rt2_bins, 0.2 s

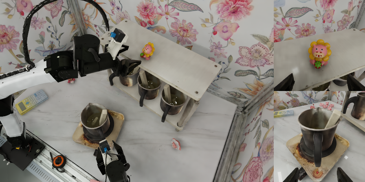R 164 -90 148, 51 78 -36, 84 -54 1, 58. L 447 -43 399, 86 -44 -27, -46 -89 0, 85. Camera 51 -301 880, 47 28 -84, 51 -86 0

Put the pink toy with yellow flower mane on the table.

0 128 128 129 129 128 128 99 128 128 129 128 128 128 20
